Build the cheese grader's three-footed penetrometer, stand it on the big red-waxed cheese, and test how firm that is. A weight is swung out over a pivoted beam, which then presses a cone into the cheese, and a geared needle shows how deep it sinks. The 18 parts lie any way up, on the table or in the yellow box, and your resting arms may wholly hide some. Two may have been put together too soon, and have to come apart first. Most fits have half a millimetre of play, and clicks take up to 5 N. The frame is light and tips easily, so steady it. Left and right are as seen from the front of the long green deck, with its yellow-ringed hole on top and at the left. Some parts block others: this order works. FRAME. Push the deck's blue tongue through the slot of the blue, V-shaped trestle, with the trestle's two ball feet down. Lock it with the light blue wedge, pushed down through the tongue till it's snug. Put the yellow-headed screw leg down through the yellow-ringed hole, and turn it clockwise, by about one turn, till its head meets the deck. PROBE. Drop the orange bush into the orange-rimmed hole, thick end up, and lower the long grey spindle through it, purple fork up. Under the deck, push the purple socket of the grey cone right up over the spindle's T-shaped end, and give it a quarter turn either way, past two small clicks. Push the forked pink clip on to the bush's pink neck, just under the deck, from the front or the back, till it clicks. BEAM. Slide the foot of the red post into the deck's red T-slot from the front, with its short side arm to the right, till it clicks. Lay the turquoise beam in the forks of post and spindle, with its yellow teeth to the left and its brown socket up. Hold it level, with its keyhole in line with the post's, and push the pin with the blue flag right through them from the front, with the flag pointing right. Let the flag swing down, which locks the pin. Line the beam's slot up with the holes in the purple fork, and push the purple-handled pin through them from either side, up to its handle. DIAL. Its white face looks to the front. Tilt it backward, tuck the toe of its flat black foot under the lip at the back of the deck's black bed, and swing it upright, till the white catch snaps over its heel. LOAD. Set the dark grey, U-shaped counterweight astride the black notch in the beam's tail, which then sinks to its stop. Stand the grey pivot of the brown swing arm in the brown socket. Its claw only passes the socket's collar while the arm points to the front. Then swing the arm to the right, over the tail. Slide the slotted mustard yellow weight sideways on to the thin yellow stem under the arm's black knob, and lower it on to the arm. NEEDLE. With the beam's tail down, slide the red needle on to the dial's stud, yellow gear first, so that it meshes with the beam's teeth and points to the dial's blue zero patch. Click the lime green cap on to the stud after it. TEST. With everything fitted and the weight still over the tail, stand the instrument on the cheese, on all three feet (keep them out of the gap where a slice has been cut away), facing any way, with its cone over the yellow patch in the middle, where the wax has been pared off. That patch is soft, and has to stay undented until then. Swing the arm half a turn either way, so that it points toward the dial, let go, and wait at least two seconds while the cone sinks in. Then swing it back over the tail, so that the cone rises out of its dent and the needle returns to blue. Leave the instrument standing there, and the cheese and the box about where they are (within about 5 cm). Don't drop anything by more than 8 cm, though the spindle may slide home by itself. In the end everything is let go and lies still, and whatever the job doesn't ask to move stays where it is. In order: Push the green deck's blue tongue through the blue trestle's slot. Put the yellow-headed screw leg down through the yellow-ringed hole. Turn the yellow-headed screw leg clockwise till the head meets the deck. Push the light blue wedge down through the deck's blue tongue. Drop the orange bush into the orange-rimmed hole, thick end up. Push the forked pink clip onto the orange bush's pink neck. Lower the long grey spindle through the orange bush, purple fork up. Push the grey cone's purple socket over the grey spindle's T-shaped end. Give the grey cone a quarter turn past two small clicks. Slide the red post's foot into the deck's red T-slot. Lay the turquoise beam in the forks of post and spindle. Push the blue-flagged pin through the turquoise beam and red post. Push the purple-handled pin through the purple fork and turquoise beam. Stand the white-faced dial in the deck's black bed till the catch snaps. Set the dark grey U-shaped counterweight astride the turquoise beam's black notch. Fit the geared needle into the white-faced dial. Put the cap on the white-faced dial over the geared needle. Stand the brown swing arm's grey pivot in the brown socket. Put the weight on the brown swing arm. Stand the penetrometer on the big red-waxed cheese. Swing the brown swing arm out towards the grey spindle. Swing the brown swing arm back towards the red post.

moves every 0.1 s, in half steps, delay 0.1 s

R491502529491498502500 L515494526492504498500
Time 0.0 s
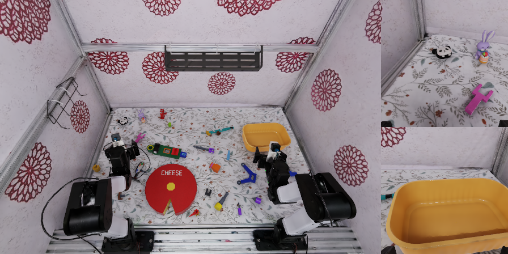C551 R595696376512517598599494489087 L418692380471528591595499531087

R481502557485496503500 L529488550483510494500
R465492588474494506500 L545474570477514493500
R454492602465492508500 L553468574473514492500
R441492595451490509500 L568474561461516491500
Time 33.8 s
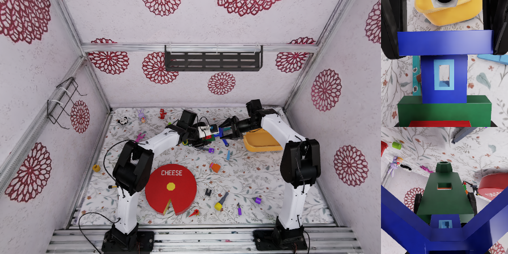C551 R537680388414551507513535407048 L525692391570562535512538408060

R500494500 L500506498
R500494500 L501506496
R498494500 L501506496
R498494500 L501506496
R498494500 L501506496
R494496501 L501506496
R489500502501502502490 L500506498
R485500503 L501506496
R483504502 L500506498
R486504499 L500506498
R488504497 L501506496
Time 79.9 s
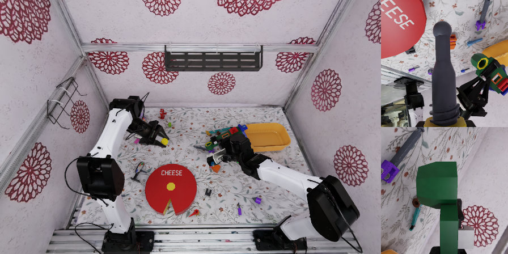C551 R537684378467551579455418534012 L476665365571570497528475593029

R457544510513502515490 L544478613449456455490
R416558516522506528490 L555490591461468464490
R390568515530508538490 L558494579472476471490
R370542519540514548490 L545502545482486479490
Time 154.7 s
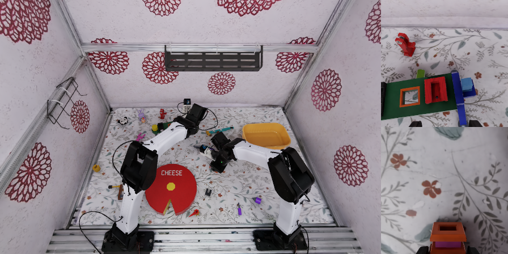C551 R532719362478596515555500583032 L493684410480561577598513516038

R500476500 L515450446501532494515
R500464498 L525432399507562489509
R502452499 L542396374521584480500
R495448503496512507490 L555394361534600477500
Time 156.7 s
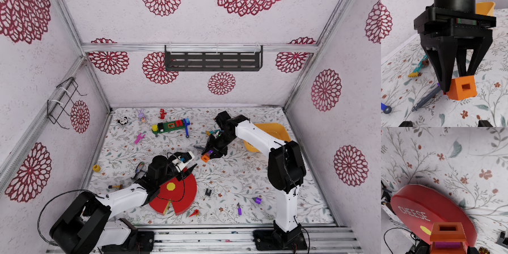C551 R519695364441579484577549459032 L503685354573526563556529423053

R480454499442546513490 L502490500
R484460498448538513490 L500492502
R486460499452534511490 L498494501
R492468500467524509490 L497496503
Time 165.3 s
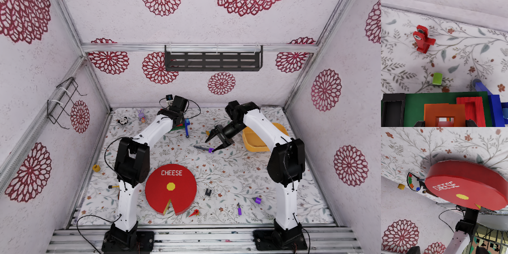C551 R523680368429567476555531423046 L476688418483571569597498525031

L490522498495496503490
L492514498
L494506499
L497500497
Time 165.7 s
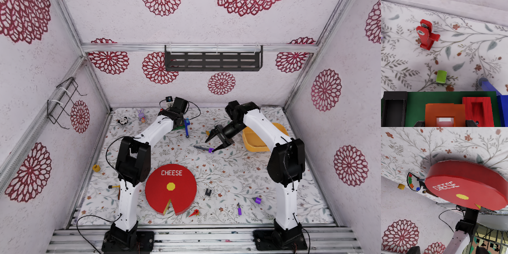C551 R523680368429567476555531423046 L475691417481572567596500527031

hold
hold
hold
L502496500
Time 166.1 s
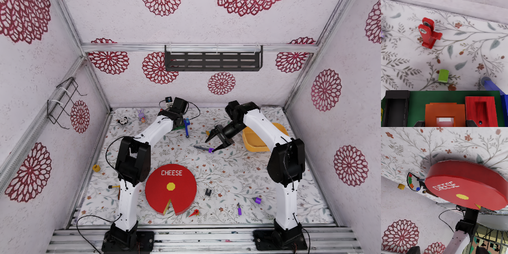C551 R523680368429567476555531423046 L475691417481572567596501527031

L502496500
L502496500
L502496500
L502496500
L502496500
L502496500
L502496500
hold
L502496500
L502496500
L500502500497500495490
L498506500492500490490
L498508500492500490490
L497504503496498493490
L503506505
L507510506
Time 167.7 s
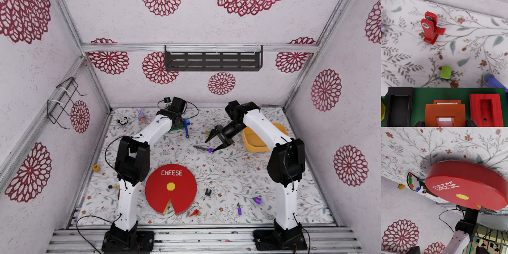C551 R523680368429567476555531423046 L474692416482574564596500528031

L507512506
L507516506
L507518506
L507522506
L507522506
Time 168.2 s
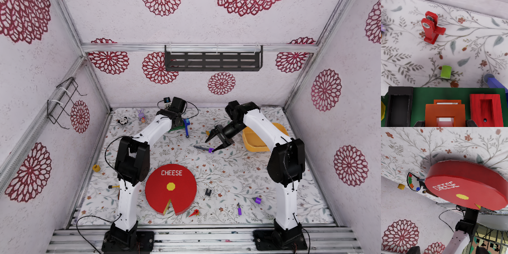C551 R523680368429567476555531423046 L474692416482574564596499528031

L507522506
L507520506
L507520504
L507520504
L507520504
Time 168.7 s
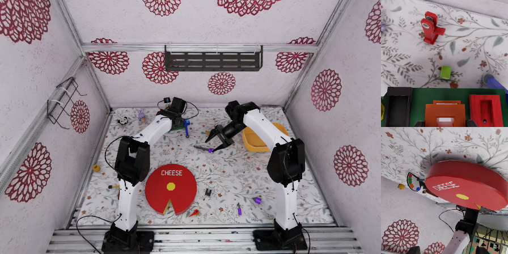C551 R523680368429567476555531423046 L474693417482574564596499528031

L505518503
L504516501
L502516499
L503512497
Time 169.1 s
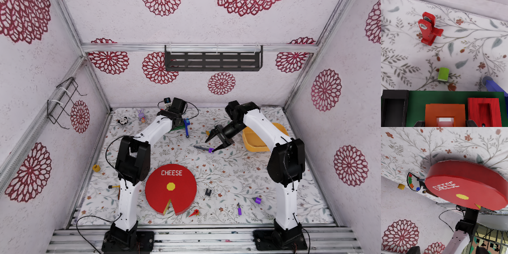C551 R523680368429567476555531423046 L474694418482574565596498529031

L503508497
L503502497
L501496496
L501494496
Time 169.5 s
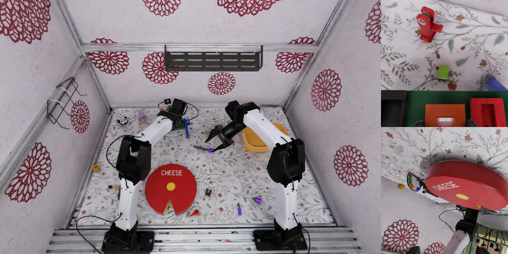C551 R523680368429567476555531423046 L474696417482575564596498528031

L499496498
L499496498
L499496498
L500494498
L499494498
L499494498
L498494500
L498494500
L498494500
L498494500
L500494500
L500500500504500501490
L500506498506500501490
L500510498508498502490
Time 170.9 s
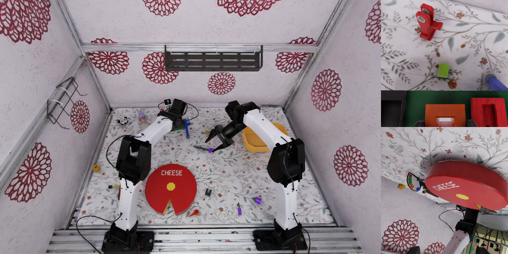C551 R523680368429567476555531423046 L474696417483575564596498528031

L500514500509498504490
L498520500509496506490
L498518500507496506490
L497510503505498505490
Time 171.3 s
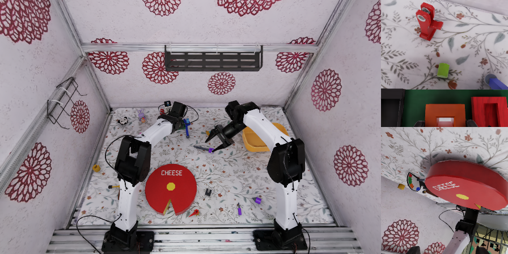C551 R523680368429567476555531422046 L474698416482573566596498528031

L497502503
L497502503
L497502503
L497502503
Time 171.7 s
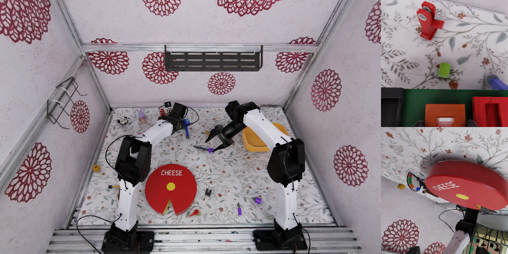C551 R523680368429567476555531422046 L474699416481572567596498529031

hold
hold
hold
hold
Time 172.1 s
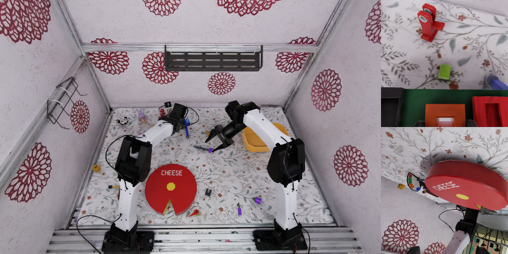C551 R523680368429567476555531422046 L474699417481571567596498529031

hold
L502498500500500500526
L502496499498500500526
L502496499500500500518
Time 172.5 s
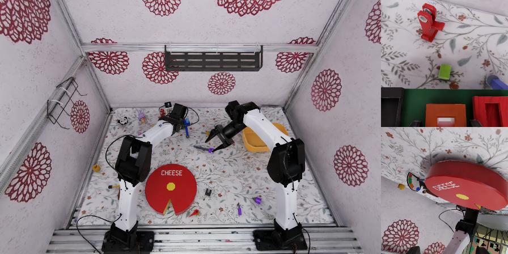C551 R523680368429567476555531422046 L474699417480571567596499529047

L502494500
L502494500
L501492502
L501492502
L501492502
L501492502
L501492502
L501492502
L501492502
L501492502
L501492502
L501492502
L501492502
L501492502
L501494502
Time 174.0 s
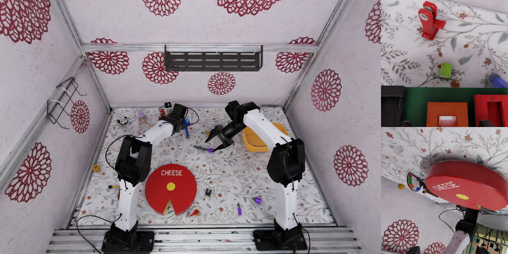C551 R523680368429567476555531422046 L474699416480572567596499529056

L502496500
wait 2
L501492494
L503486488
L505476479
L505466470
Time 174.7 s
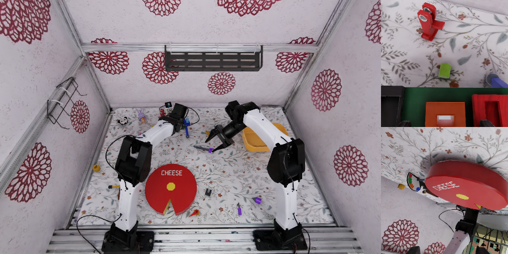C551 R523680368429567476555531422046 L475698416480571567596499529056

L504464464
L503468460
L481488438489502504500
L461502419479506510500
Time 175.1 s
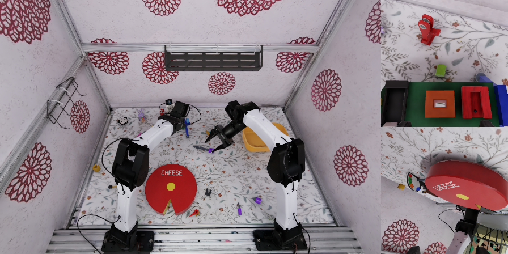C551 R523680368429567476555531422046 L476690413482569570596497528056

L417522407461520520500
L388530406445534524500
L356550421433548523500
L342570428423558521500
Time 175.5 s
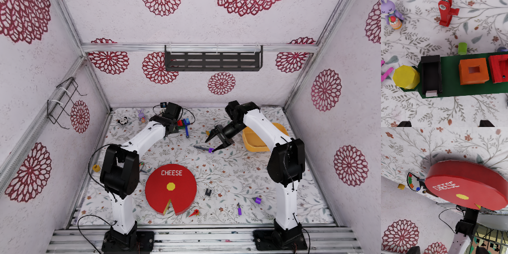C551 R523680368429567476555531422046 L465688401481577560598509520056

L349590442422570511500
L363596452422578500500
L388600486433578487500
L405608503439574478500
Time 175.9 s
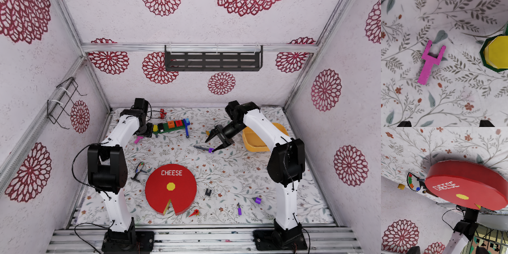C551 R523680368429567476555531422046 L436695397485592537598518493056

L447600516453562475500
L480586522465548475500
L509558506476534480500
L525540489483522484500
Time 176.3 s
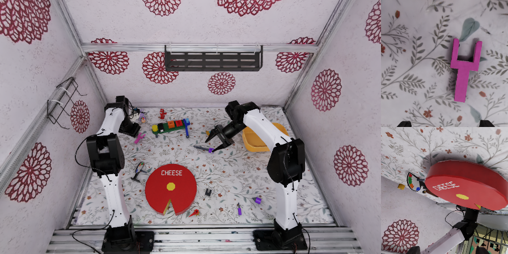C551 R523680368429567476555531422046 L421706404498598521594509468056

L522532476485514486500
L517528479486508489500
L516528483488506489500
L515528487490504489500
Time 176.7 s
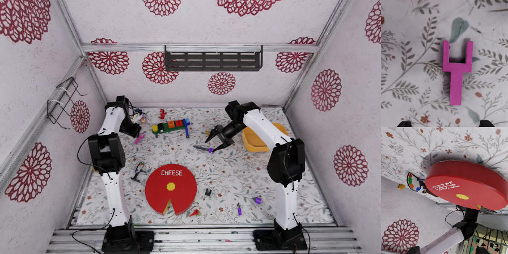C551 R523680368429567476555531422046 L423707403501598518592506462056

L511526490492502492500
L508524492493502494500
L503516495495500497500
L501508496
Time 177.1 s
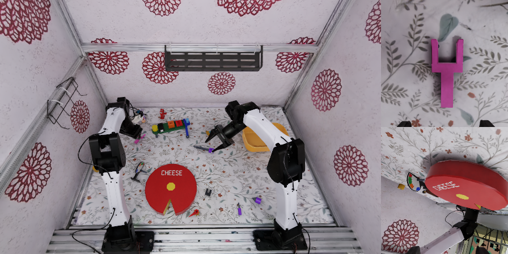C551 R523680368429567476555531422046 L424709402505599515592501460056

L499504498
hold
hold
L500516502502500500483
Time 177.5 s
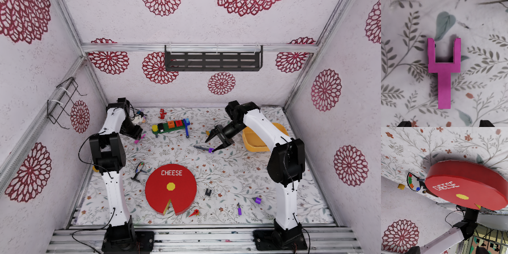C551 R523680368429567476555531422046 L425710402506599514592500460056

L501530502502500500483
L501530502502500500490
L500528508
L501524515
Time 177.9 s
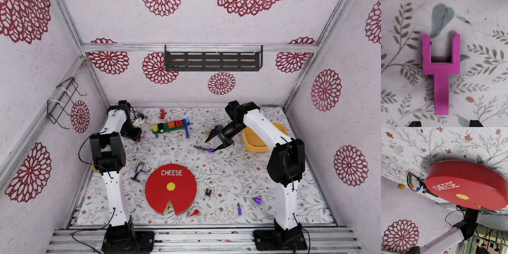C551 R523680368429567476555531422046 L425714401506599512592499460039

L501524513
L502526509
L503526507
L503526507
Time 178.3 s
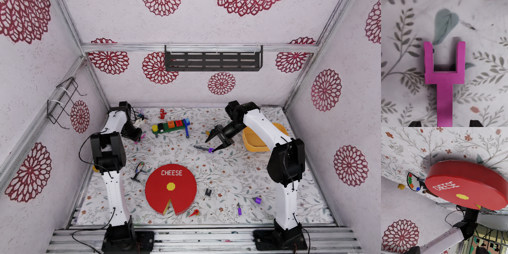C551 R523680368429567476555531422046 L425716402506599514592500460039

L503522507
L503522507
L503524507
L503522505
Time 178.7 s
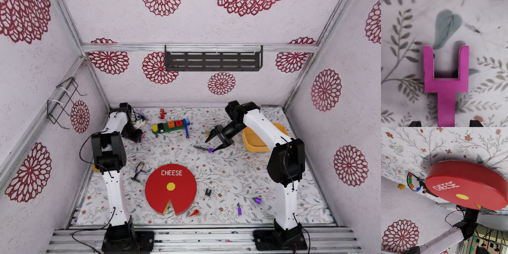C551 R523680368429567476555531422046 L425719403506599514592500460039

L503518503
L503512503
L503508503
L503506503
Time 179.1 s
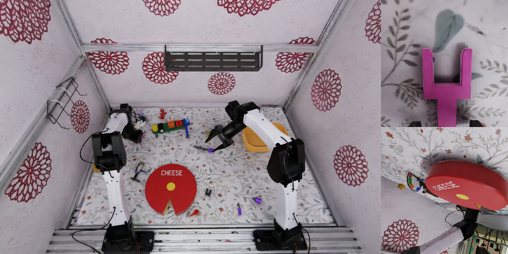C551 R523680368429567476555531422046 L425721403506599514592500460039

L504506501
L504506501
L504506499
hold
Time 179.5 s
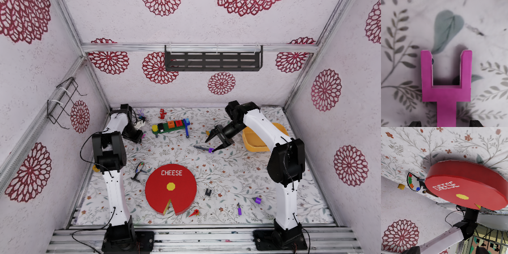C551 R523680368429567476555531422046 L425721403506599515592500460039

hold
hold
L498498500500498500467
L498498500500498500467
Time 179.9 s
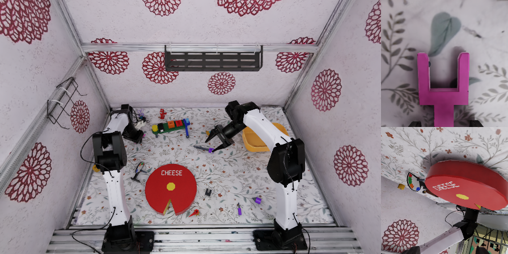C551 R523680368429567476555531422046 L425722403506599515592501460031

L498498500500498500483
L498498500500500500493
L498498500500500500494
L498498500500500500494
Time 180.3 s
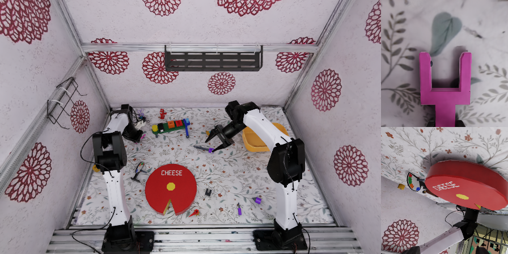C551 R523680368429567476555531422046 L425722403506599515592500460013

R511478496512494503500 L498476500
R522456493524488503500 L498450500
R520456492522488503500 L502422484500496500490
R518458494520492503500 L504400472500494500490
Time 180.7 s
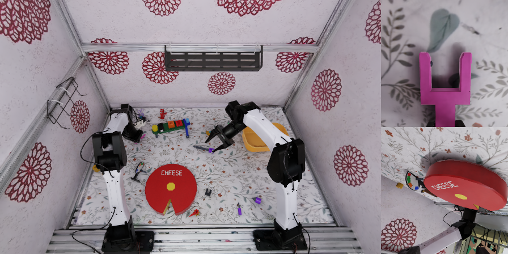C551 R523680367430567476557533425046 L425720403506599514592500460013

R513462495516496502500 L524380448498484500490
R512470494512498501500 L542352436500474500490
R511474496510498500500 L574346429500458500490
R509476496510498500500 L598360422498446501490
